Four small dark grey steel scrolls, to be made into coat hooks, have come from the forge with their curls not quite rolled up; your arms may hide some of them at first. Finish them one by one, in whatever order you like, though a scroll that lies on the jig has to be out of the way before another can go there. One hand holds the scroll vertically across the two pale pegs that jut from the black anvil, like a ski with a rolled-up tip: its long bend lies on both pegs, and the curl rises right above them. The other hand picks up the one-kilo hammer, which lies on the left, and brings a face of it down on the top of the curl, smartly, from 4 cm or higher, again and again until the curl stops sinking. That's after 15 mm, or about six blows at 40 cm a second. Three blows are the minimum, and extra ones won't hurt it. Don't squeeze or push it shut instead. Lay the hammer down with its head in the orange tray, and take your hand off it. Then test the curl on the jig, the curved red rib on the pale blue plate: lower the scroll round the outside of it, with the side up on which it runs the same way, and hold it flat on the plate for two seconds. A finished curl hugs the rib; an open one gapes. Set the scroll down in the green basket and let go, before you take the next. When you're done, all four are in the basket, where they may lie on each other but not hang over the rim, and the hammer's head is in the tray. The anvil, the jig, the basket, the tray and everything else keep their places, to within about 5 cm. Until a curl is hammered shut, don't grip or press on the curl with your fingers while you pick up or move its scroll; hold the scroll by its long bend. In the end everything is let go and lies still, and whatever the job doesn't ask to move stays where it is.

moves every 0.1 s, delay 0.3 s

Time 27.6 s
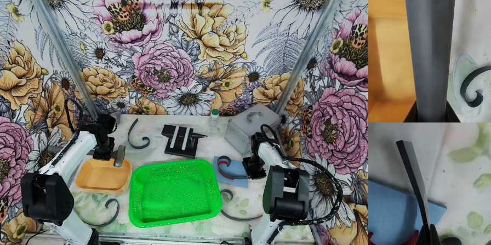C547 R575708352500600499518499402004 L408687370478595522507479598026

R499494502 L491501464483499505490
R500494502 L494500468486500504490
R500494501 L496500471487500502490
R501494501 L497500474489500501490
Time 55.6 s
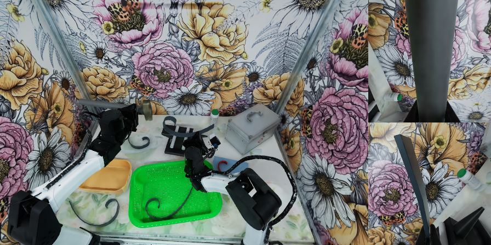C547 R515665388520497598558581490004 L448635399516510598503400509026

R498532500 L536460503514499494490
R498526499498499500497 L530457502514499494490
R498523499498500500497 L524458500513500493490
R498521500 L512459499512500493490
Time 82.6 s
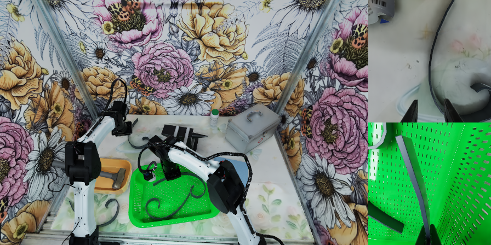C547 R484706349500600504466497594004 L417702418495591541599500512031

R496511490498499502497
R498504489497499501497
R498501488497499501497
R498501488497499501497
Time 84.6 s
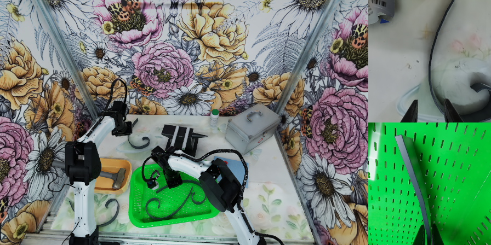C547 R485719348503600502466499594023 L417702418495591541599500512031

R495495494498500502500
R497490493
R502484495498500500500
R506466496498501499500 L499506507501501500500
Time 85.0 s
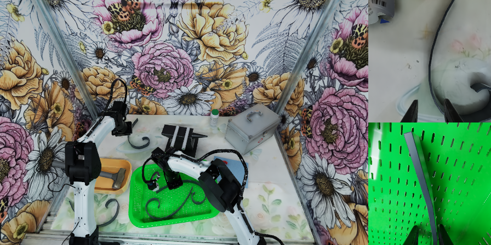C547 R484719346502600500465500594023 L417702418495591541599500512031

R508449496498501498500 L499512514502501500500
R507429498499501498505 L498524519
R508416498500501498505 L497536523
R508421498501501499500 L496545522
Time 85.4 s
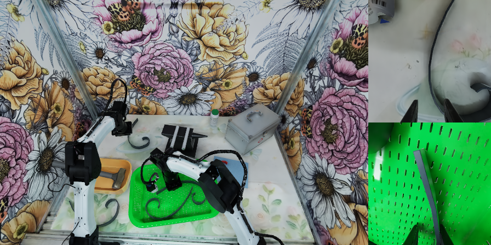C547 R484715345503600497464504593023 L417702418495591541599500512031

R509434498501501499500 L495549519498500501500
R511460496500501498500 L494540514498500501500
R509479498500501498500 L494531511498499501500
R509493499 L494521510
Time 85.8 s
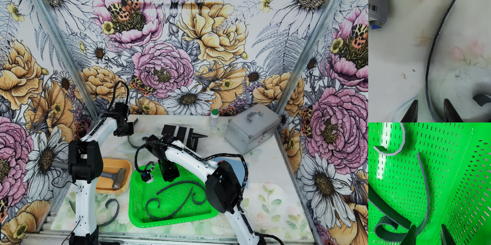C547 R481693346499600500464500593028 L418710422495591542599500511031

R506495501 L495516509
R504494503 L495515508
R504495503 L495516506
R503494504 L495516506
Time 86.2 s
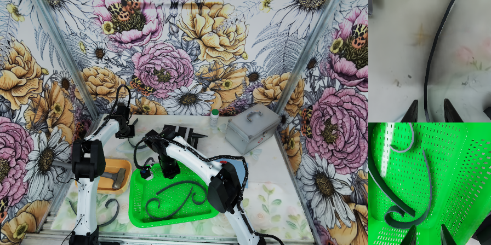C547 R483689345500600499464501593028 L418714423495591541599500511031

R503495504 L495517505
R503495504 L495516504
R503497504 L497511502
R503498503 L499503502
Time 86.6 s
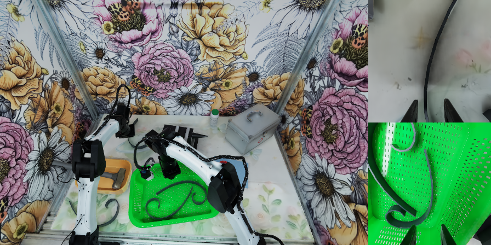C547 R483688345501600499464501593028 L417715424495591541599500512031

R502498502 L500497502
R501499502 L501495502
L501497500
L501498500
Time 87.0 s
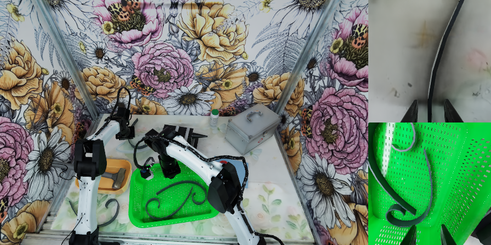C547 R483688345501600499464501593028 L416719424495592540599500512031

L501498500
L501498500
hold
hold
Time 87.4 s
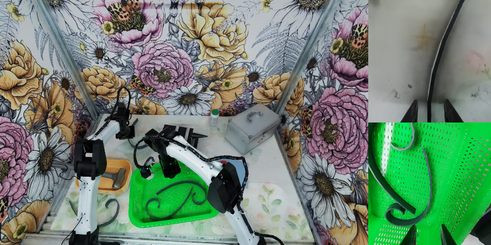C547 R483688346501600500464501593028 L416718425495591540599500512031

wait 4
L500499499500500500469
L500499499500500500469
L500499499500500500488
hold
hold
hold
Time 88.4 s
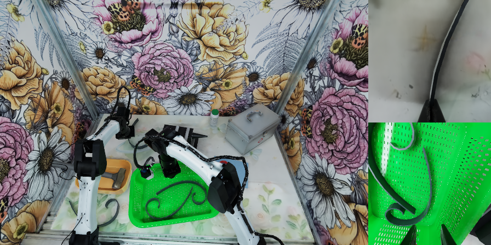C547 R483688346501600500464501593028 L416718425494591540599501512004

R493498505501508507500 L501489500501500498497
R486496510502515513500 L502478502502500498497
R484493515503524519500 L504464501502500497497
R485487518503530524500 L506450502503500495497
R486481519503533527500 L513434502508499488497
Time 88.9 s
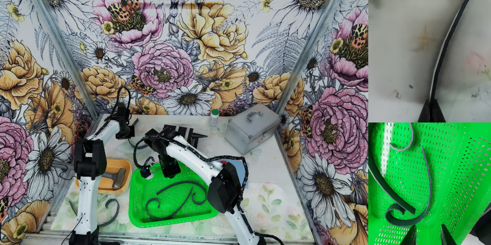C547 R482688347499600501468499595028 L416718425494592540599501512004

R484476520503534529500 L519424501512499482497
R483476519501534531500 L527420486514498473497
R483478520499533531500 L533416477516497465497
R483478520497532532500 L537422462514497460497
